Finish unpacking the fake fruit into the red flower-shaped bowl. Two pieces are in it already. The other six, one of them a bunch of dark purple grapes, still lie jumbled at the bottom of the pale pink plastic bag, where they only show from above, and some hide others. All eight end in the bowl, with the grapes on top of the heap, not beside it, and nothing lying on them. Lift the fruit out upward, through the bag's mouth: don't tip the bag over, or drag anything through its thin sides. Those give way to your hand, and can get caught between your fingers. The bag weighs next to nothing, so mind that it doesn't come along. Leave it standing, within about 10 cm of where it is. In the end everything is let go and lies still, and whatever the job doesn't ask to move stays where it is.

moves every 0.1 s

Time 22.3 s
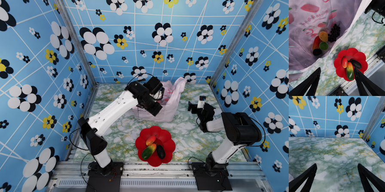C549 R599682393502524597600498499092 L513645352527591530575499434079

L496479536511497495505
L500490541509497495500
L502498546508497494500
L503503546506497495500
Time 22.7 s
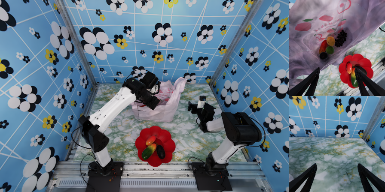C549 R599682393502524597600498499092 L510645363527589537579501439082

L503513540502498501500
L504520534497500507500
L504518526497501508500
L495523520494500511500
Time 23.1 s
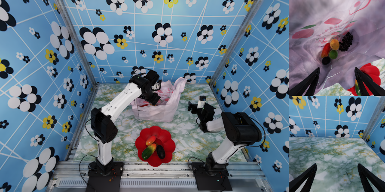C549 R599682393502524597600498499092 L511654374520592534581504441082

L486527514492500515500
L486522512493500513500
L482527509493501515500
L478531505492501517500
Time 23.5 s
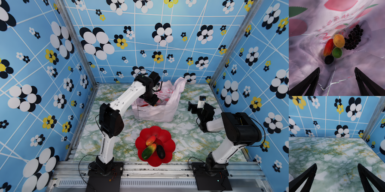C549 R599682393502524597600498499092 L507663377506596526581511442082

L478527505493502516500
L476530503493503516500
L475528500494504516500
L475527498494505515500
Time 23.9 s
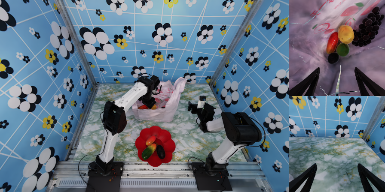C549 R599682393502524597600498499092 L501672378492598520578519440082

L481522497494505512500
L484521496494505511500
L485518495495505510500
L485518494495505509500
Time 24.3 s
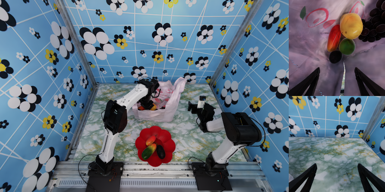C549 R599682393502524597600498499092 L497678377483597516573523436082

L486516495495504508500
L489512497497504506500
L491510499498503505500
L491510498497503505500
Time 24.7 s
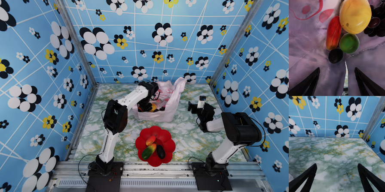C549 R599682393502524597600498499092 L495682375478597514570525433082

L491508499498503505500
L491509499497503505500
L492508498497503505500
L494505499498502503500
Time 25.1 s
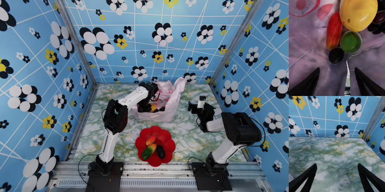C549 R599682393502524597600498499092 L493683375476596514568527432082

L495505499498501503500
L496505499498501502500
L496503499498501502500
L496503499498501502500
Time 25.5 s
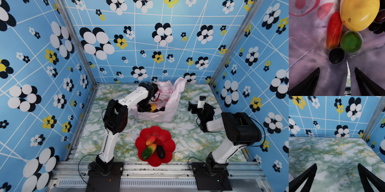C549 R599682393502524597600498499092 L493684375475596514568527432082

L496503499
L497503500
L498502500
hold
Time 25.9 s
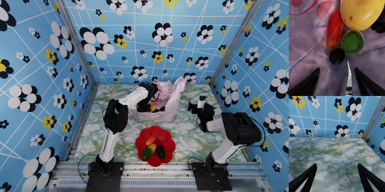C549 R599682393502524597600498499092 L492685375474596513567528431082

hold
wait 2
L497511500496498497495
L493522500492495495495
L494522500492496495500
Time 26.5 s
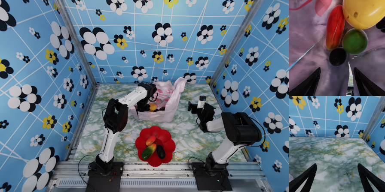C549 R599682393502524597600498499092 L490687376475596509569524432078

L497526500494497495500
L502524499497499495500
L504522500498499495500
L506515502500500495500
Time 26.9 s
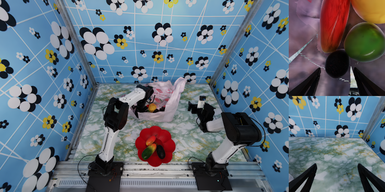C549 R599682393502524597600498499092 L488694375476597503571520433078

L506513504501500496500
L504512503501500496500
L503513502500500497500
L503512502
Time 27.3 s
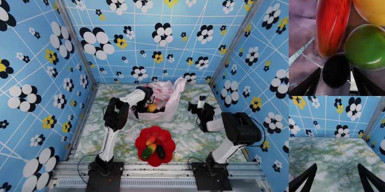C549 R599682393502524597600498499092 L488698375477597504571520433078

L503510502
L503510502
L502511501
L502511501
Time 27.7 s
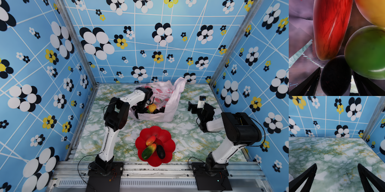C549 R599682393502524597600498499092 L487700376477597504571520433078

L502509501500500498493
L502506501500500498493
L502504500500500498486
L503503500500500498486
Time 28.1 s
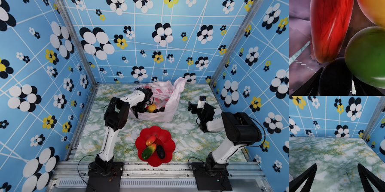C549 R599682393502524597600498499092 L487701376477597504571520433064

L503503500500500498486
L503502500500500498486
L503502500500500498486
L503501500500500498486
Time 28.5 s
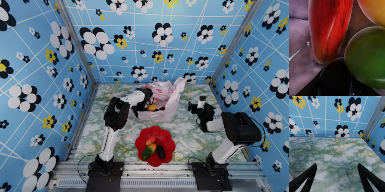C549 R599682393502524597600498499092 L487702376477597504571520433057

L502501500499499498486
L501501499499499499493
L501501499499500499493
L501501500500500499493
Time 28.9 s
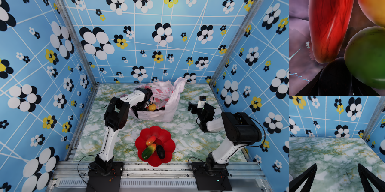C549 R599682393502524597600498499092 L487702376478597504571519433057

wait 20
L502489499
L503478499
L507457500
L511438501502500498490
L519427504505501495490
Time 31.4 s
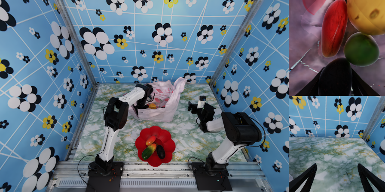C549 R599682393502524597600498499092 L490692378482598505572517433057

L524427500506502492490
L531431496508502489490
L536436494511502485490
L533434488513499483490
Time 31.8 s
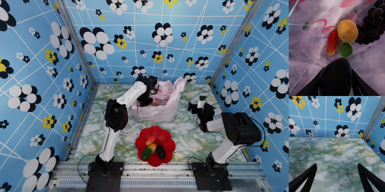C549 R599682393502524597600498499092 L500676380494599513572513432056

L530425483515496481490
L527413482517494478490
L519428487514495483490
L517429486514494482490
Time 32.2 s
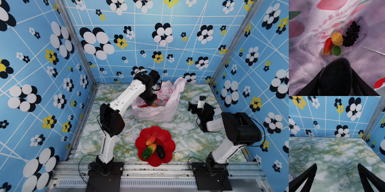C549 R599682393502524597600498499092 L508658375510596524576508435056

L518432486512494480490
L523427485511494477490
L519436489511496480490
L510451492509497486490
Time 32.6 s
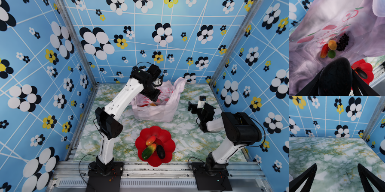C549 R599682393502524597600498499092 L514644373525592531579499439056

L502470493506498493490
L501478497505498495490
L501480498505498496490
L501480498505499496490
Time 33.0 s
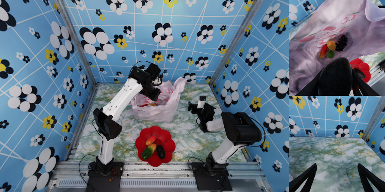C549 R599682393502524597600498499092 L514643372527591532580498440056

L501481498505499497490
L500482499505500497490
L499487499504500498490
L499494500
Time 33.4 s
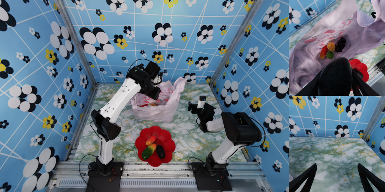C549 R599682393502524597600498499092 L515638371530589535580497440056

hold
L501504503
L501504503
L501504503
L501504503
L501504503
L501504502
L501504502
L501504502
L501504501
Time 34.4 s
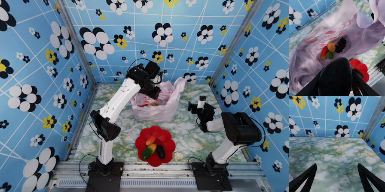C549 R599682393502524597600498499092 L515637371530588536580497440056

L501503501
hold
hold
hold
L496504486499504503490
